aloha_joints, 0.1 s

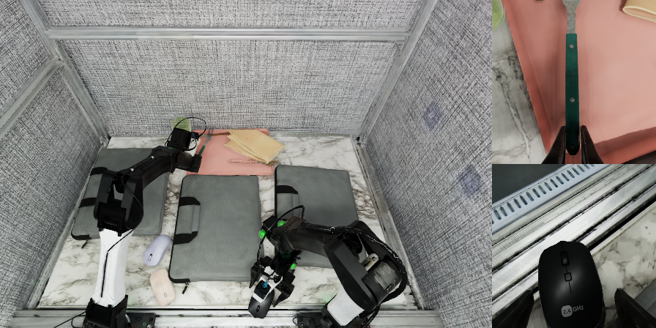R joints 36 93 41 -52 -41 -113, 83 -110 29, -53 42 -74, 60 80 2, 79. L joints -14 135 107 -27 1 2, 568 152 40, 54 -16 -83, -29 -96 0, 12. Camera -116 -54 887, 63 0 -78, 0 -100 0
[-0.251, 2.364, 1.861, -0.469, 0.015, 0.034, 0.13, 0.622, 1.620, 0.708, -0.913, -0.714, -1.979, 0.86]

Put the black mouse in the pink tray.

[-0.254, 2.401, 1.850, -0.457, 0.003, 0.017, 0.32, 0.626, 1.645, 0.686, -0.877, -0.704, -1.966, 0.84]
